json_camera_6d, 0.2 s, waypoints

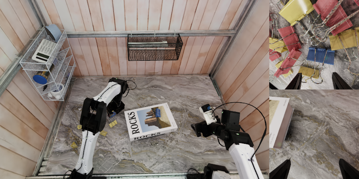R 350 180 805, -25 -4 97, 93 -28 23, 88. L -136 155 961, -23 75 62, 76 -26 59, 52. Camera 886, -1 -64 -77
{"right": {"position": [0.350, 0.180, 0.805], "rotation": [-0.258, -0.961, -0.102, 0.934, -0.275, 0.228], "gripper": 0.088}, "left": {"position": [-0.136, 0.155, 0.961], "rotation": [-0.603, -0.608, 0.516, 0.765, -0.256, 0.591], "gripper": 0.052}}

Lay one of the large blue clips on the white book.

{"right": {"position": [0.350, 0.179, 0.805], "rotation": [-0.258, -0.961, -0.103, 0.934, -0.276, 0.227], "gripper": 0.088}, "left": {"position": [-0.138, 0.155, 0.963], "rotation": [-0.608, -0.605, 0.514, 0.761, -0.260, 0.594], "gripper": 0.012}}
